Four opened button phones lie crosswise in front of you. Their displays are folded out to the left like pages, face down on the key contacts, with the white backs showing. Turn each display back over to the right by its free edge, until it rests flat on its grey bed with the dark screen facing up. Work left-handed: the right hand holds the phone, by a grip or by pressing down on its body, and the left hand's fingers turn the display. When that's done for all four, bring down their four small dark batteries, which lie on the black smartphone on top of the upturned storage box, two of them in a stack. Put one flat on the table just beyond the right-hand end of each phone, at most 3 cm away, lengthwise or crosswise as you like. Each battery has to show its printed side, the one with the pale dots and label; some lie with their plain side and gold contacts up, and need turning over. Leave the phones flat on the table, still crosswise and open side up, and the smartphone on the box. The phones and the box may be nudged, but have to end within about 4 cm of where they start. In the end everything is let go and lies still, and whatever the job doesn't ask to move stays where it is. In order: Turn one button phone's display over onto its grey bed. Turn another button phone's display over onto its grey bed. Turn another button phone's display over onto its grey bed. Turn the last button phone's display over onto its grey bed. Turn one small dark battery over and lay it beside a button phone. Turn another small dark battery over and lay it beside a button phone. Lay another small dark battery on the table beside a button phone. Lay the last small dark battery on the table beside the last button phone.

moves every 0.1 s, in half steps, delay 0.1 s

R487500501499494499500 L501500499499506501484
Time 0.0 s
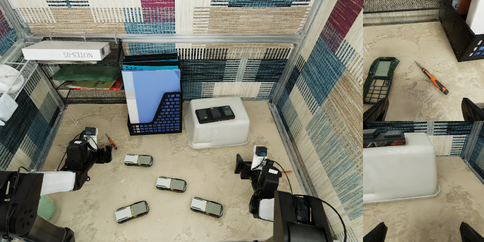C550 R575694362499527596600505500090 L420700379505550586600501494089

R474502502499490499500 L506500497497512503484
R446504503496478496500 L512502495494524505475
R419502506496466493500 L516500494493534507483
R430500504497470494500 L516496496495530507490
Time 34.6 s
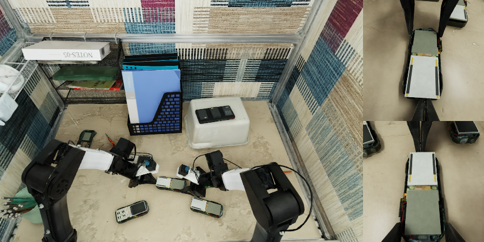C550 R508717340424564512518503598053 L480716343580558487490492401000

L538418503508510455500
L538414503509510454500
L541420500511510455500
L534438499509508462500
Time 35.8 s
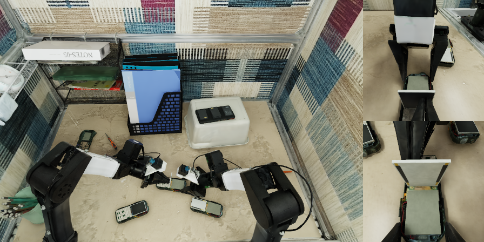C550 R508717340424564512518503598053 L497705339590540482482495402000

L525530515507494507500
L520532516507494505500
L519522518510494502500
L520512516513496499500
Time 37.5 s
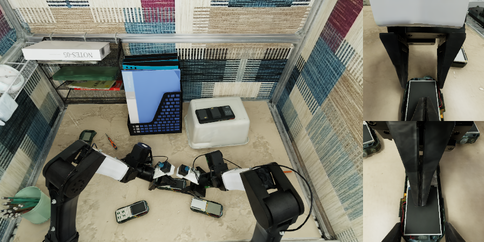C550 R508717340424564512518503598053 L502713340590541483483497401000

L501514504501496507500
L501514504501496507500
L500514503500496506500
L498514504500496506500
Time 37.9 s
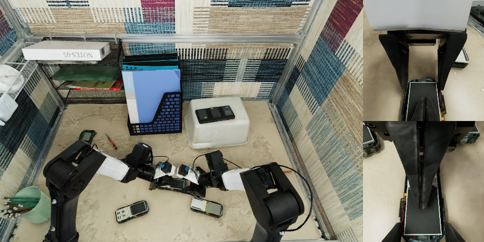C550 R508717340424564512518503598053 L502713340590541484483498401000

L498514504500496506500
L497514503500496506500
R500500500500500500528 L498500504500496506500
R500500500500500500528 L497488503498496507500
R501494499500500500519 L493468504498496507500
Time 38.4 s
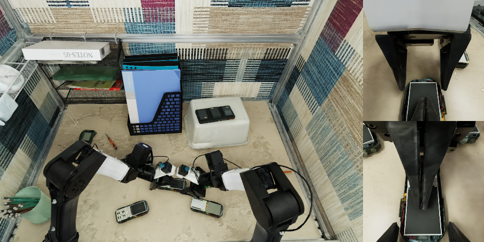C550 R508717339424564512518503598070 L502713340590541484483498401000

R503488500 L490450504500496506500
R511468498 L477444507
R519444497 L467438508504500499500
R539430486504502502500 L476442500508504503500
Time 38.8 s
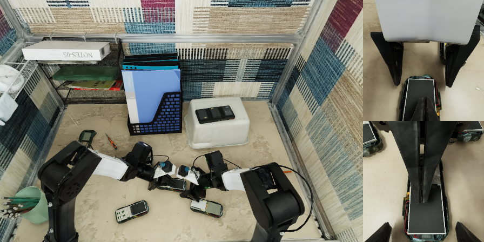C550 R508716338424565511518505598079 L500711340587547484486494401000

R553428476507504505500 L485450492511506509500
R549448477504504504500 L496456490512508508500
R554476456498502504500 L514460482514510512500
R558490445495500507500 L525464474515512516500
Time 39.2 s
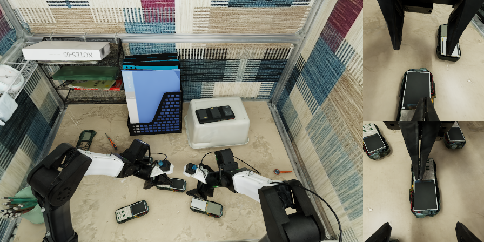C550 R515707336424564516521500598079 L497709339583553484486493401000

R569492437497502508500 L535466468515512519500
R547486454500500508500 L526462481515508511500
R545482454502498509500 L523464484515506513500
R549484450502500509500 L526466484515506516500
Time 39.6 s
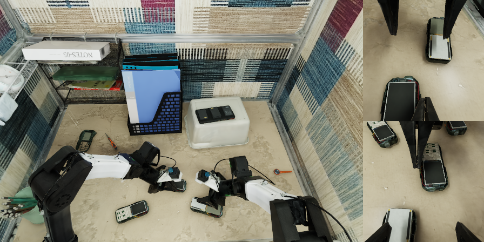C550 R525707329424563517524502597079 L501710332575564480480493402000

R561486442501502510500 L533462483516506518500
R546486450501500510500 L530460483515508511500
R535490452501496510500 L522468485511504509500
R528494453501496510500 L515472492508502509500
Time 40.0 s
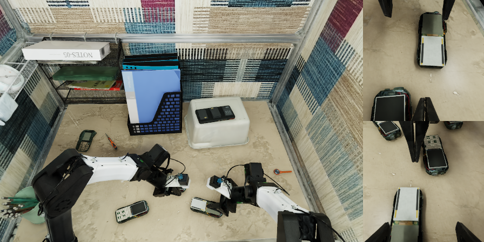C550 R534706324424562521528502596079 L505711328565573481476495403000

R526494457501496510500 L520470495508502506500
R520492463502496509500 L523470495508504503500
R514490468502496509500 L520474495506502503500
R511492471500498508500 L516480496
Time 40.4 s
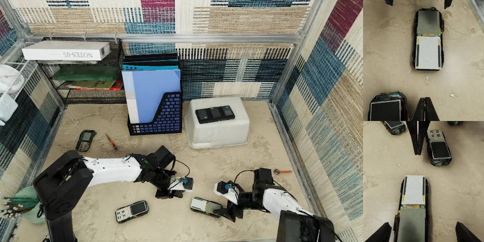C550 R540707319424561522527500596079 L507710326559579482475497403000

R507492475500498508500 L513480499503500500500
R504494478500498508500 L513484499
R502498479500500508500 L516484499501502499500
R504500478497500508500 L518486499
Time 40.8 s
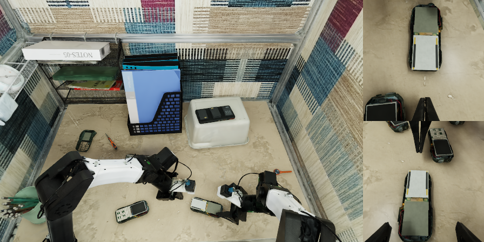C550 R542708317423560522527499596079 L507711325556581483475497403000

R505502479495502510500 L518486499503502497500
R502498485497500508500 L515482502
R496494487497500508500 L514478503502500493500
R495490488497500508500 L514474506500500492500
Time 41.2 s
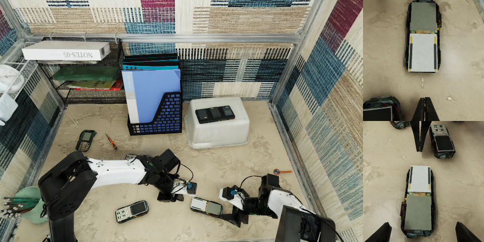C550 R543709316423560522527499596079 L508713324554582483474497403000

R493490490497502508500 L515474505500500492500
R493490490497502508500 L515474505500500492500
R495492491497502508500 L514474506500500492500
R496492493497502508500 L513476505500502492500
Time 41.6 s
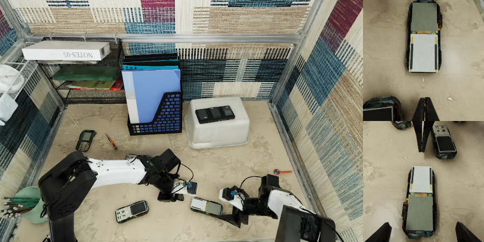C550 R543709316423560521526500596079 L508712325554582483475497403000

R497494494497502506500 L510480502499502493500
R497496497 L507484499500502494500
L504488499
L501490499
